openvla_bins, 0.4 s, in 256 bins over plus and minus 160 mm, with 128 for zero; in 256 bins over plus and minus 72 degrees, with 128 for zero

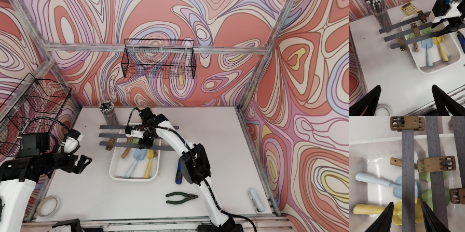R -176 148 915, -50 54 67, 7 -75 66, 51. L -389 167 702, 20 9 98, 93 29 -22, 93. Camera 910, 3 -64 -76

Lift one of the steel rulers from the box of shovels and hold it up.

118 139 141 128 127 128 139 128 128 128 128 128 128 255
